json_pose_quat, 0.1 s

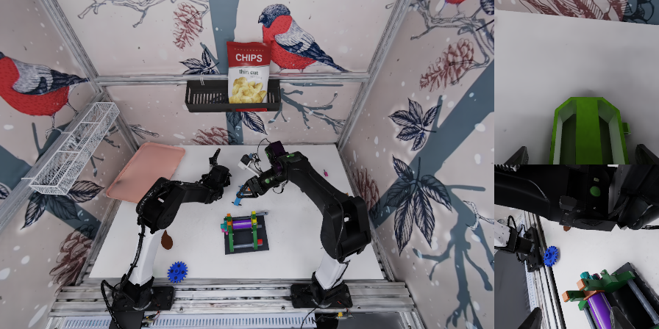R 293 -41 222, -13 83 -55, 70 -32 -64, 47. L 523 97 31, 85 14 -51, 16 -99 0, 80. Camera -127 -58 881, 64 0 -77, -1 -100 -1
{"right": {"position": [0.293, -0.041, 0.222], "rotation": [0.457, -0.802, -0.364, -0.127], "gripper": 0.047}, "left": {"position": [0.523, 0.097, 0.031], "rotation": [0.040, -0.867, -0.070, -0.491], "gripper": 0.080}}

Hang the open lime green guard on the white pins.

{"right": {"rotation": [0.458, -0.802, -0.363, -0.127]}, "left": {"position": [0.529, 0.093, 0.027], "rotation": [0.034, -0.870, -0.059, -0.489], "gripper": 0.081}}
